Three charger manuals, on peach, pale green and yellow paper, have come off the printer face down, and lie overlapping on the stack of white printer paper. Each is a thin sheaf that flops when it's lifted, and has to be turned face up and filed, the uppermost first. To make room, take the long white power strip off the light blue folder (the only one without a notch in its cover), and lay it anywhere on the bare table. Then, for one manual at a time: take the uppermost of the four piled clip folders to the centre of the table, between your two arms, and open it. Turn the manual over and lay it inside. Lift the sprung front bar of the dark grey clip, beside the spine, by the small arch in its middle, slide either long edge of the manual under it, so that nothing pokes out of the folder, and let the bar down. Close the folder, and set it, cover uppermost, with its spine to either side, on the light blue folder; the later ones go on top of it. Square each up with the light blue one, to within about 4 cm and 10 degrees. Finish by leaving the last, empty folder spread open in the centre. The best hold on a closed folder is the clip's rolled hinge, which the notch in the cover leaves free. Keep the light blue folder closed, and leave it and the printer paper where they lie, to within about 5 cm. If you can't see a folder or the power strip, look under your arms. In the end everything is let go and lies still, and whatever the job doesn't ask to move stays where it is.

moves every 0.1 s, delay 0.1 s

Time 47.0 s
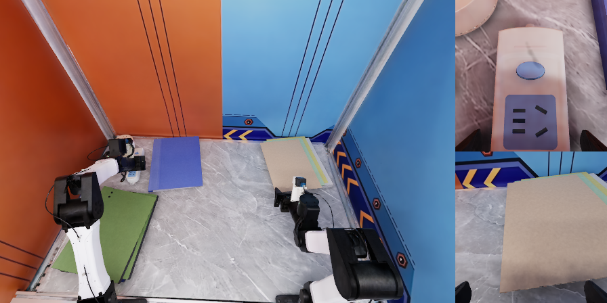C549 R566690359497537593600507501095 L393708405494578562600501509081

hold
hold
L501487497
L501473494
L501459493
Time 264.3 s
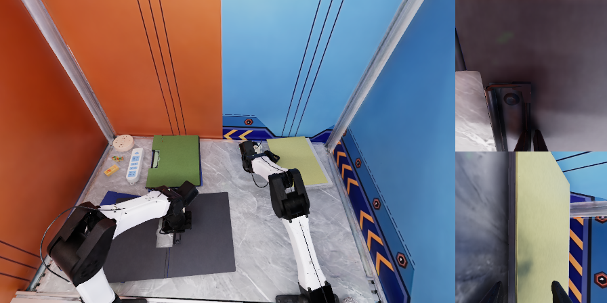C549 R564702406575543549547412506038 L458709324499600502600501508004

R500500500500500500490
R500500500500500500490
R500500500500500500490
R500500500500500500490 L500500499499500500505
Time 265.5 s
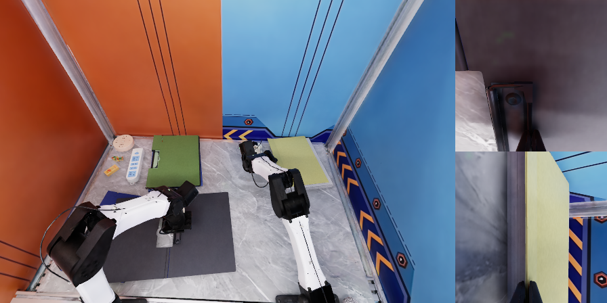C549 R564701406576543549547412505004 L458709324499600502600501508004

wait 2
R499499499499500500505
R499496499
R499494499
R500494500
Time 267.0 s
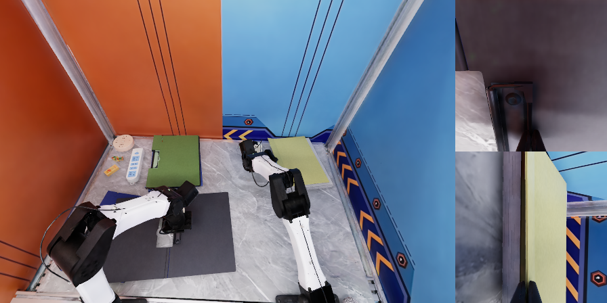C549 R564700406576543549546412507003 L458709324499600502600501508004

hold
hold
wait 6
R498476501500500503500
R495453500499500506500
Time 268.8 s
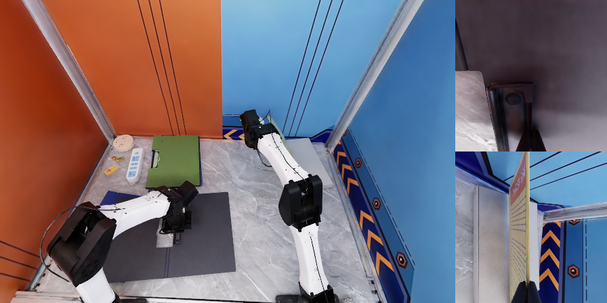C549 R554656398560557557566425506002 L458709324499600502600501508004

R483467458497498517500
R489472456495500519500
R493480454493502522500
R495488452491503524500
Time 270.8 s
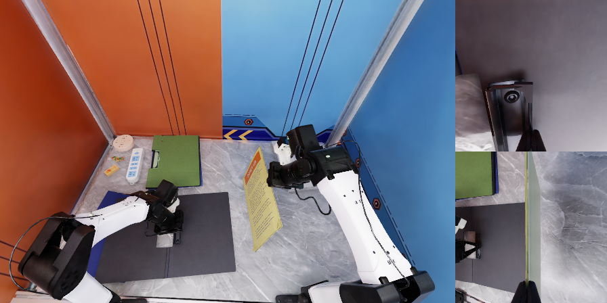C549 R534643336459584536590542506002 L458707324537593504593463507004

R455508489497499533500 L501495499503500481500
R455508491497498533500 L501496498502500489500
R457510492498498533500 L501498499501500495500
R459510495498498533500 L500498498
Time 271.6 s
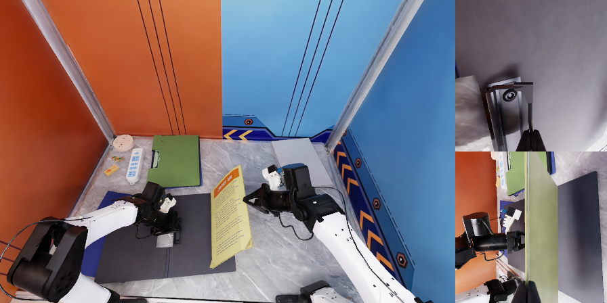C549 R516657327421552532554584496002 L458706324551586505586449507004

R473496500503497526500 L500499498
R481487503506497518500 L500499498
R488479505508497512500 L500499498
R491486502506496508500 L500499498
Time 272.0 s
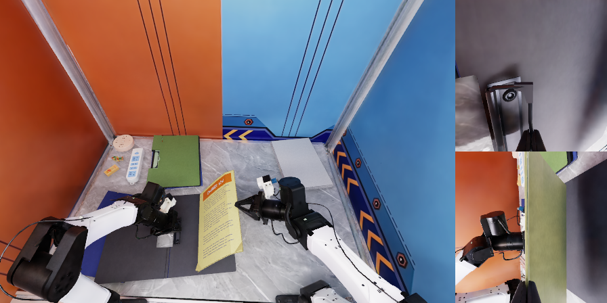C549 R511658328413536533537593497002 L458706324551586505586449507004

R493494499503496505500 L500499498
R494499498502496503500 L500499498
R496502498501497502500 L500499498
R497504498 L500499498
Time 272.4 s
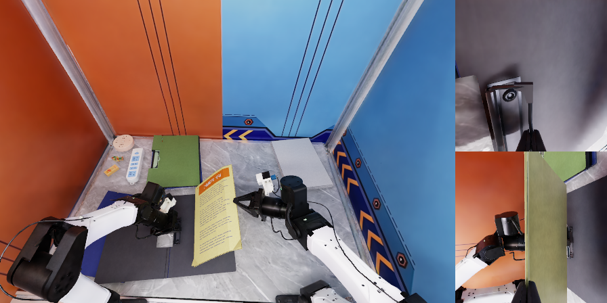C549 R509655328411531532533594501002 L458706324551586505586449507004

R498505500 L500499498
R499504500 L500499498
R500503501 L500499498
R501502500 L500499498
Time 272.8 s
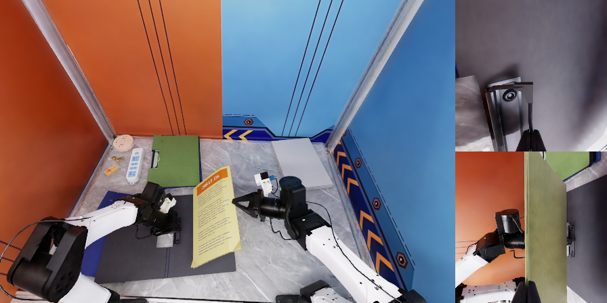C549 R509656328410531531533595501002 L458706324551586505586449507004

L500499498
L500499498
L500499498
L500499498
L500499498
R499516500 L500499498
R498530500500500498500 L500499498
R497541500 L500499498
R496540502502501498500 L500499498
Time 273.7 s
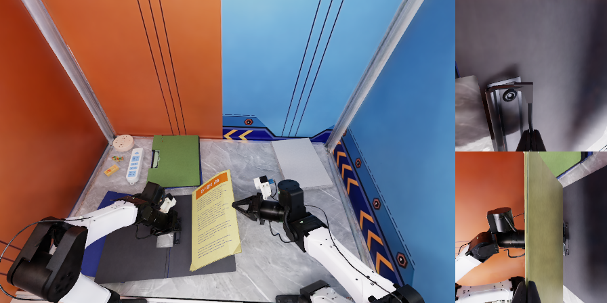C549 R509665326410534528534594497002 L458706324551586505586449507004

R501533506506501499500 L500499498
R507527510508502500500 L500499498
R515525512509502500500 L500499498
R521525511508501499500 L500499498
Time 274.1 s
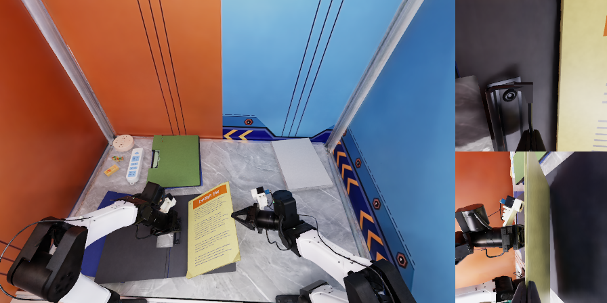C549 R510679325411536528537593496002 L458706324551586505586449507004

R523526511508500499500 L500499498
R521528508507499498500 L500499498
R513519504506498499500 L500499498
R509518502506498498500 L500499498
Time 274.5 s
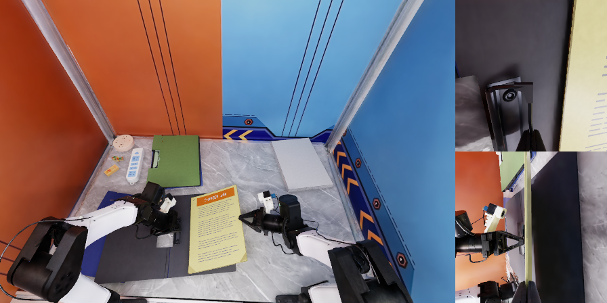C549 R517689327413538530539592496002 L458706324551586505586449507004

R507516503507498498500 L500499498
R508521503505499497500 L500499498
R507516503503499498500 L500499498
R505512503503499498500 L500499498
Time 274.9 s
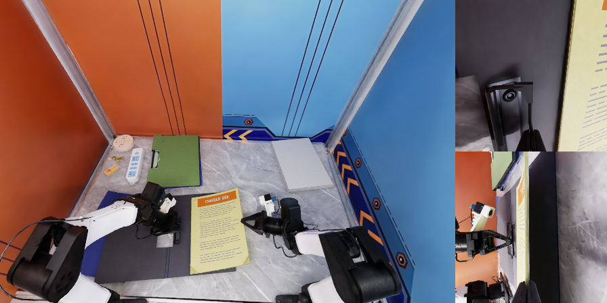C549 R518695328413540530541591499002 L458706324551586505585449507004

R504510503503499499500 L500499498
R504512502502500498500 L500499498
R504512502 L500499498
R504511501 L500499498
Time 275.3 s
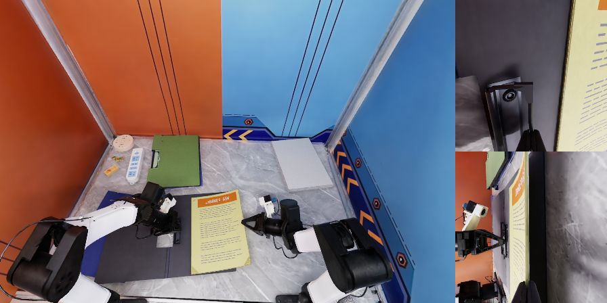C549 R519698328413540530542591502002 L458706324551586505585449507004

R504511502 L500499498
R505512501501501498500 L500499498
R505511501 L500499498
R504508501 L500499498
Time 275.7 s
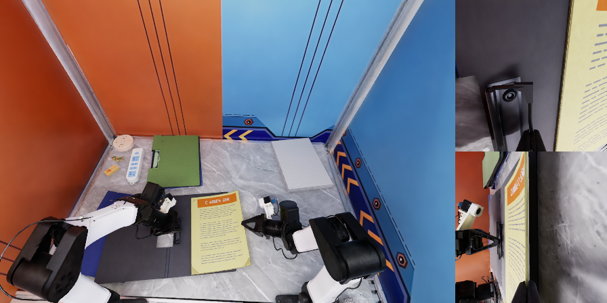C549 R519701328414540530543590503002 L458706324551586505585449507004

R504506501 L500499498
R504505501 L500499498
R504505501 L500499498
R504505501 L500499498
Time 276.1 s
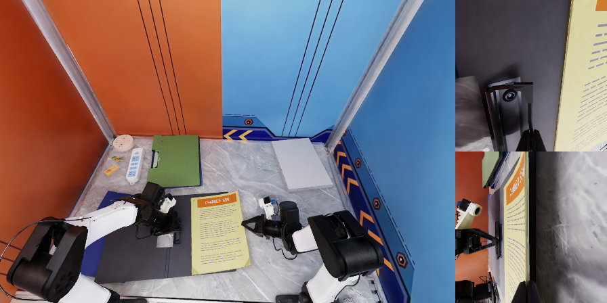C549 R519701328414540530543590504002 L458706324551586505585449507004

R504505501 L500499498
R504504501 L500499498
R503503501 L500499498
R502502500 L500499498
R501502500 L500499498
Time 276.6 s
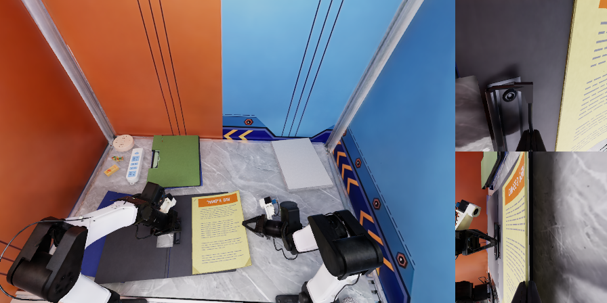C549 R520702328414540531544590504002 L458706324551586505585448507004

R501502500 L500499498
R501502500 L500499498
R501502500 L500499498
L500499498
L500499498
L500499498
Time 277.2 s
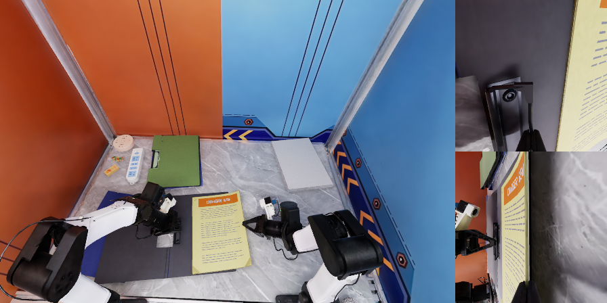C549 R520702328414541531544590503002 L458706324551586505585448507004

L500499498
L500499498
L500499498
R489500499 L500499498
R479500498500501500500 L500499498
R473499499500502500500 L500499498
R471497498 L500499498
R479496501500503501500 L500499498
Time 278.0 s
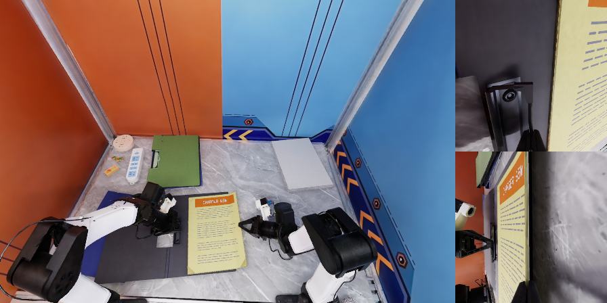C549 R514703328415543531546589503002 L458706324551586505585448507004

R483497501500503502500 L500499498
R485497501500503502500 L500499498
R485498500 L500499498
R488497500 L500499498
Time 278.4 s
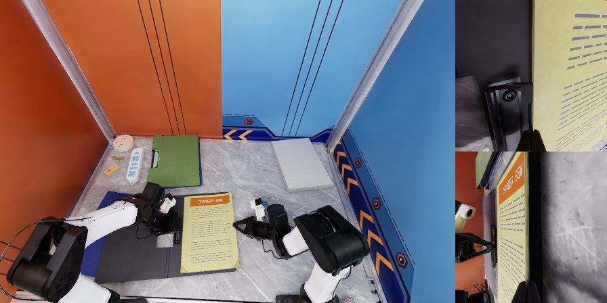C549 R510704328416543533546589502002 L458706324551586505585448507004

R489497499 L500499498
R489497499 L500499498
R487498499 L500499498
R486498498 L500499498
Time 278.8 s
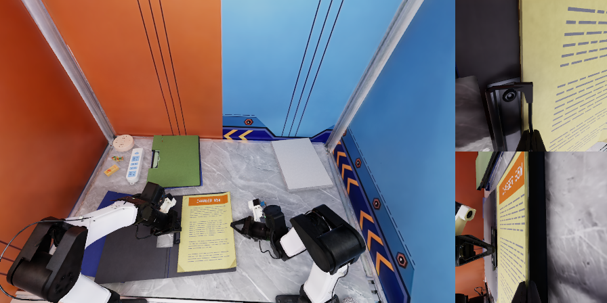C549 R508704328416543534546589502002 L458706324551586505585448507004

R488497499 L500499498
R490497499 L500499498
R493497500 L500499498
R493497499 L500499498
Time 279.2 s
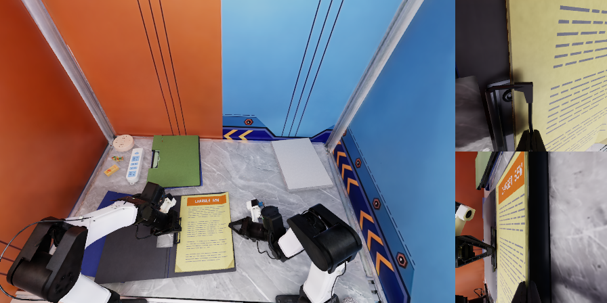C549 R507704328416542535546589502002 L458706324551586505585448507004

R493497499 L500499498
R494497499 L500499498
R494497500 L500499498
R496497499 L500499498
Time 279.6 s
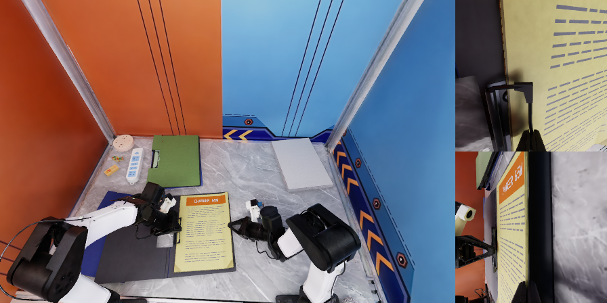C549 R506704328416542534545589501002 L458706324551586505585448507004

R498498499 L500499498
L500499498
L500499498
L500499498
R498499499500498500500 L500499498
R497499499 L500499498
R497499499 L500499498
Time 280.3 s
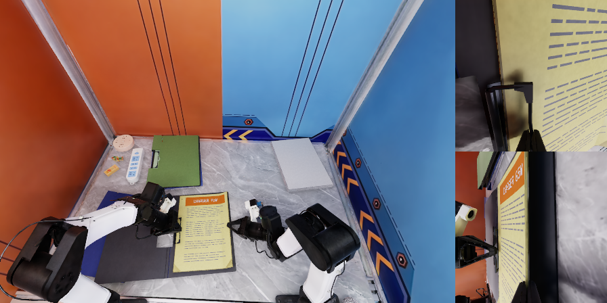C549 R505703328416542534545589501002 L458706324551586505585448507004

R498499498 L500498498
R499500498 L500500498499500508500
L501502498498500516500
L500503500498499523500
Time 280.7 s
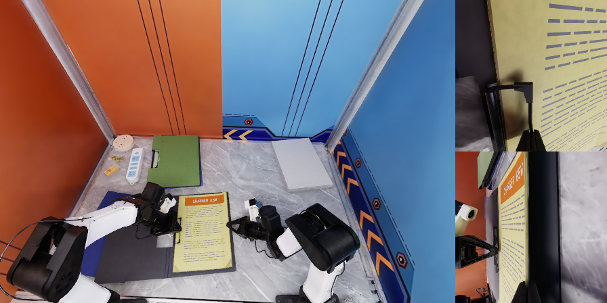C549 R504703328416542533545589501002 L459706323548588505587452507004

L499504501498499527500
L499504500497499528500
L498504500497499528500
L498503500498499520500
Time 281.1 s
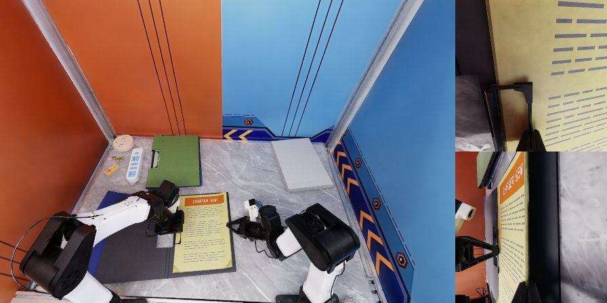C549 R504704328416542533545589502002 L459708323522598503597478508004

L498501500499499511500
L498500500500499505500
L499499501501499503500
L499499501500500503500
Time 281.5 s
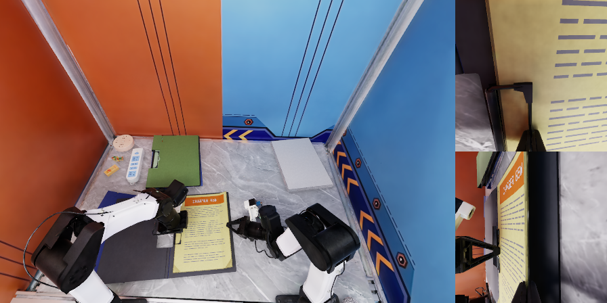C549 R504704328416542533545589502002 L459708323516599502598484508004

R499499499500499501514 L499499501500500503514
R499499499500499501510 L499499501500500503510
R500498500501499500506 L499500501500499503507
R500497503 L496500501500499504500
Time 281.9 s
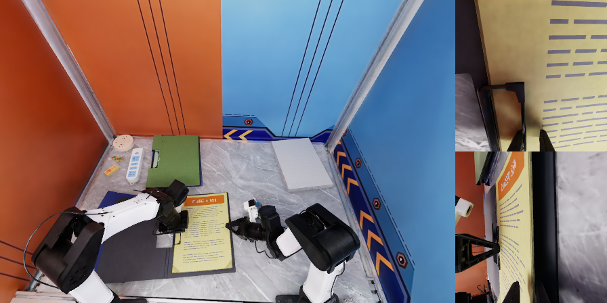C549 R504704326415543531545589500013 L459708323516599502598484507014

R500497504 L497500501500499504500
R500496505503501500500 L497500501501499503500
R510496506504501501500 L494480500
R519496507503501501500 L492460500502499500500
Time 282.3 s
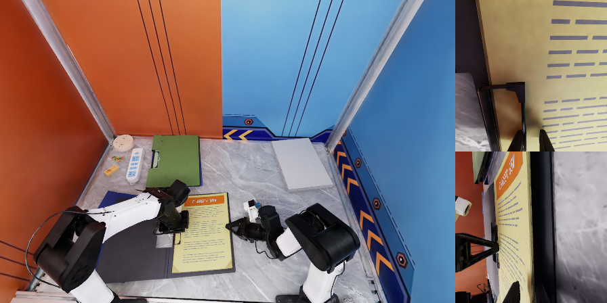C549 R504704326415543530545589500013 L459708323513599502599487508014

R523495507502498501500 L479455497507496495500
R526495506500497500500 L471453498515495488500
R515493501496489501516 L459463496519493483507
R504490500493482502516 L456475493520494481507
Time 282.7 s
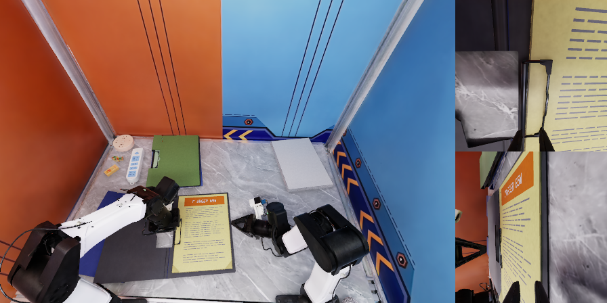C549 R511701329414541529543590502019 L448697320516598510597483515016

R497488499490477503524 L460480497522496480508
R496489494487475504515 L464479501524498479500
R495494490485477503521 L466476504527499479506
R493500487482478501514 L466475504528500479500
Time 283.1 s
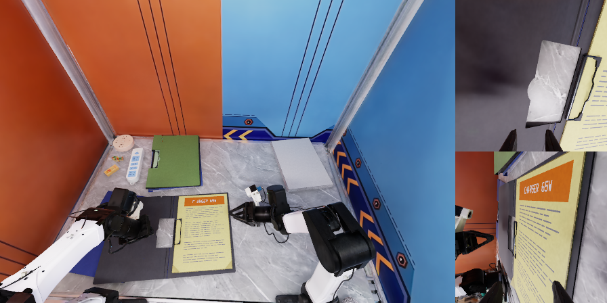C549 R508693335407537509538592511047 L429695316528592527590465526025

R483510490483484498508 L466475502529502480506
R473514494486489495500 L466474502530503481505
R464517498489494493500 L464473499532504481507
R458518505492498492500 L461473497534504481500
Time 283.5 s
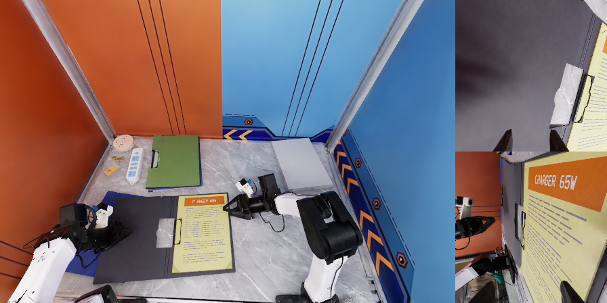C549 R500692335408538491537593508055 L412692314538580547578445530033

R465519513493502491500 L460475497534504483506
R472521517495504491500 L459473501535504487500
R486523515496505492500 L461479505532505495500
R496525510496505494500 L462484506528505501500
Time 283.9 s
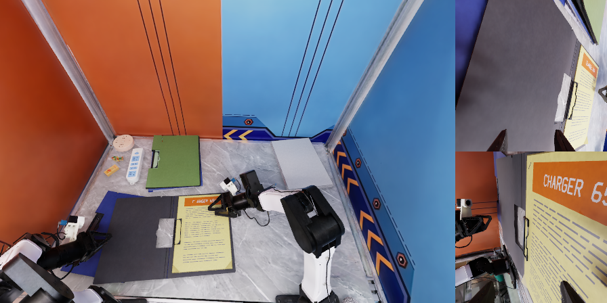C549 R488694338410542488541591507055 L397692310551561561562425523039

R502527506496504495500 L468499506522505504500
R503527504497504496500 L472511506517503504500
R503524503497503496500 L483521507514502505500
R503519502497503496500 L490526509513500506500
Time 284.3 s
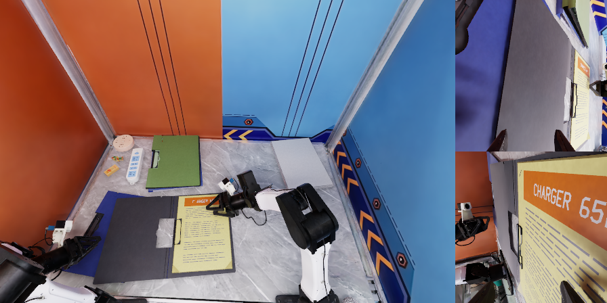C549 R488697340410543490542590506055 L390699310556553563559421514039

R504518500497502496500 L491516510512499508500
R504518500496502496500 L492505510512498507500
R504517499496502496500 L490497510511498508500
R504517499496502496500 L490497508509499508500
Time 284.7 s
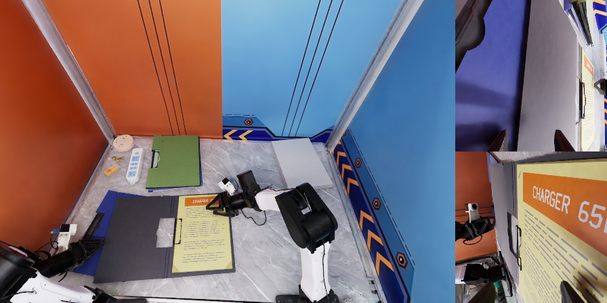C549 R488698340410543490543590506055 L391703310556551565560421511039

R504515500497502497500 L490497508509499507500
R503510500498502498500 L490497508509499507500
R503507499 L491497507508499506500
R503507499 L494497505505499504500
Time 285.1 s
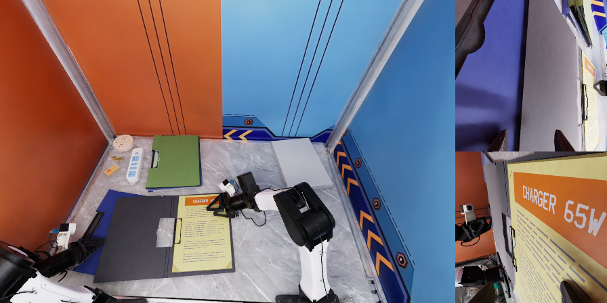C549 R488700340411544490543590504055 L389703312554550568563423507039

R503507499 L496498503503499502500
R503507499498501498500 L499498501
R503506498498501498500 L500498500
R502506498 L502498499
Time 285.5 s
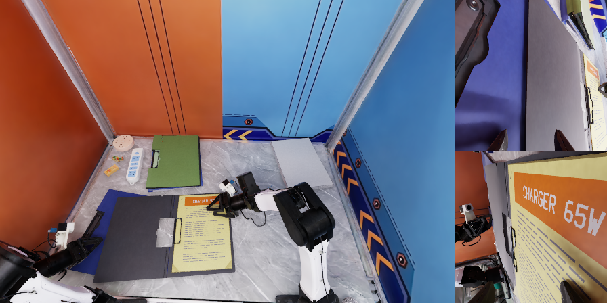C549 R488700340410543490543590504055 L388703313552550569565424505039

R502506498 L502498499
R502506497498500498500 L502498499
R502506498 L502498499
R502506497 L502498499
R502505498 L502498499
R502505497 L502498499
R502505497 L502498499
R502505497 L502498499
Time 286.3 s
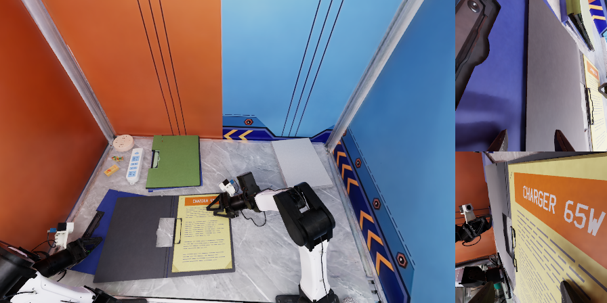C549 R488700340410543490543590504055 L388703313552549570565424505039

R502505497 L502499499
R502505497
R502505497
R502505498
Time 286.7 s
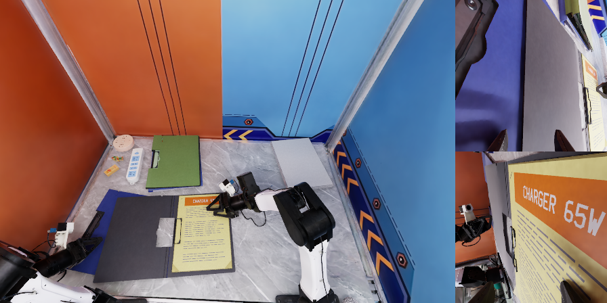C549 R488700340410543490543590504055 L388702312553549569564424506039

R502505498 L504501502499500507500
R502505497 L506502503499500513500
R502505497 L505503504499501514500
R502505497 L500505507498501516500
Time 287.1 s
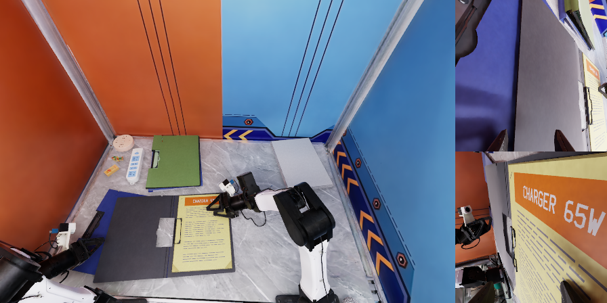C549 R488700340410543490543590504055 L391701312549553570569428506039

R502505497 L498508507497501516500
R502505497 L500509506497501517500
R502506497 L497509506498500514500
R502505498 L494510505499499509500
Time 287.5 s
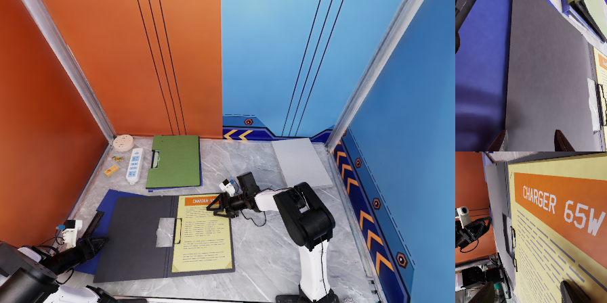C549 R488700340410543490543590504055 L394702313542559568578438506039

R503505498 L492510505499499506500
R502505498 L492507504499500504500
R502505497 L493506504499501504500
R502505497 L495505504500501503500
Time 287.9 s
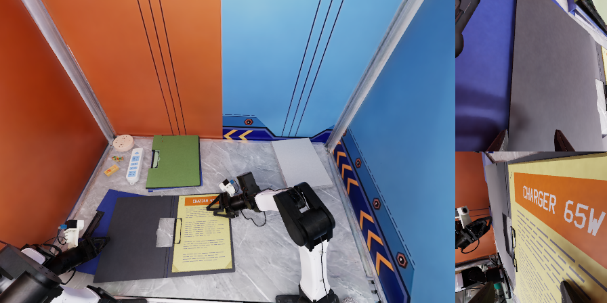C549 R488700340410543490543590504055 L393703313540561569579439507039

R502505497 L495505504500501503500
R502505497 L495504503500500503500
R502505497 L496502502
R502505497 L497502501
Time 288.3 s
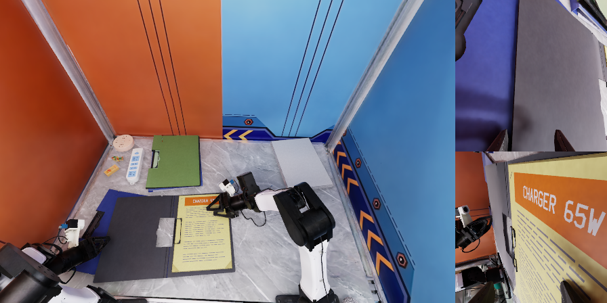C549 R488700340410543490543590504055 L392704314540561568580440507039

R502505497 L497502501
R502505497 L497502501
R502505497 L498502500
R502505497 L498501500
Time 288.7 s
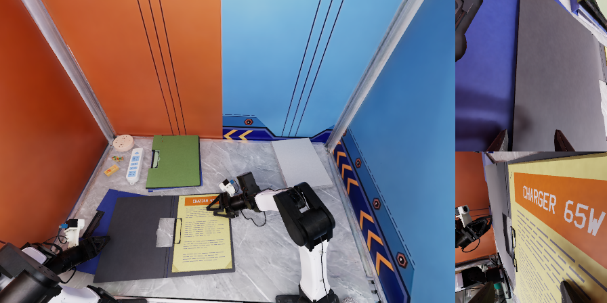C549 R488700340410543490543590504055 L392704314540561569580440507039

R502505497 L498501500
R502505497 L499501499
R502505497 L499501499
R502505497 L501501499499500499500
R502505497 L503500500500500497500
R502505497 L506500500500500495500
R502505498 L508499500500500493500
R502505497 L509498500500500486500
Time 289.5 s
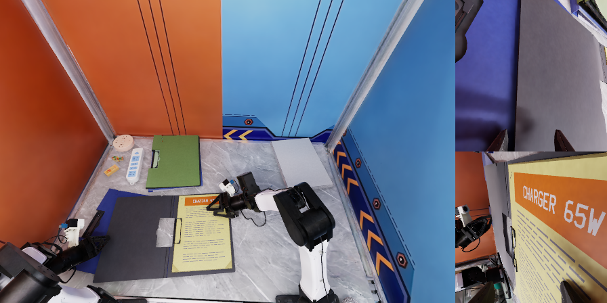C549 R488700340410543490543590504055 L392704314540560569580440506039

R502505498 L510497499501501480500
R502505497 L511492498501501475500
R502505497 L513488496501501474500
R502505497 L515483494500501479500
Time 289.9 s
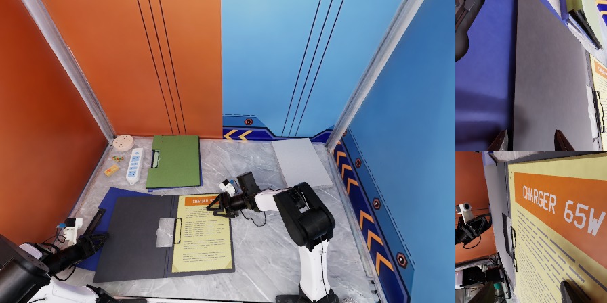C549 R488700340410543490543590504055 L392703316550551570569428504039

R502505498 L517478494499501482500
R502505498 L517473495499500484500
R502505497 L515469497500499485500
R502505498 L515473497501499486500
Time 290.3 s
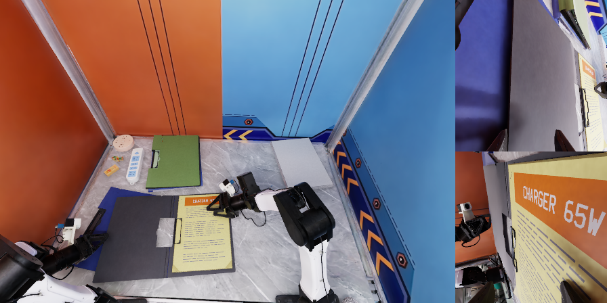C549 R488700340410543490543590504055 L393701315555549568564423504039

R502505498 L515476497501499487500
R502505498 L514480498501498488500
R502505498 L514481498501498488500
R502505498 L513482498501498488500
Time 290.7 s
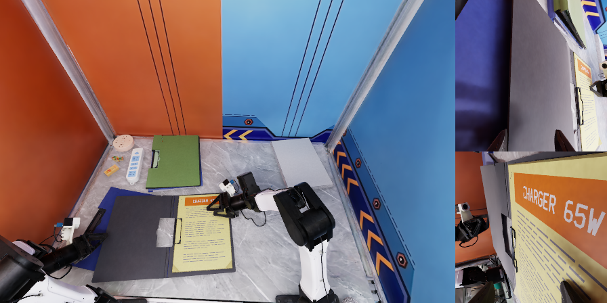C549 R488700340410543490543590504055 L393700315555549568564423503039

R502505498 L513482498501498488500
R502505498 L513483498501498488500
R502505498 L510486499500498490500
R502505498 L507490499500499493500
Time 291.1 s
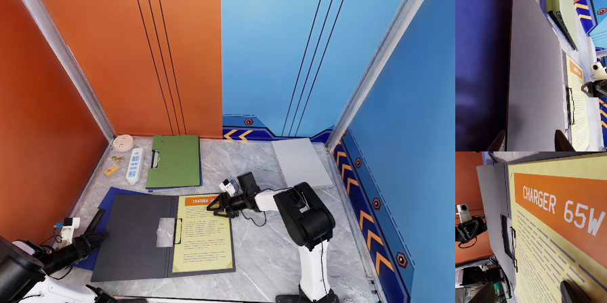C549 R488700340410543490543590504055 L396696315558544569558418504039

R501504498 L504495499499499496500
R501504498 L502498499
R501504498
R502504499
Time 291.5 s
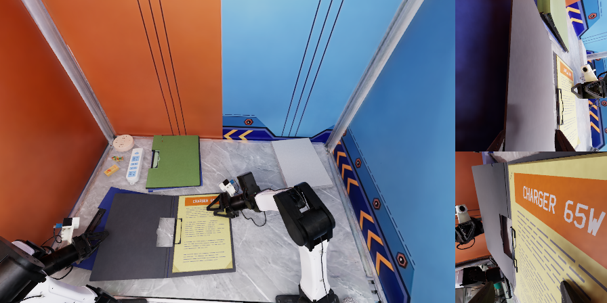C549 R488700340410543490543590504055 L397694315559542569554416504039

R502505499 L499502500
R502505498 L499503500
R501504498 L499502500
R501504498 L499502500
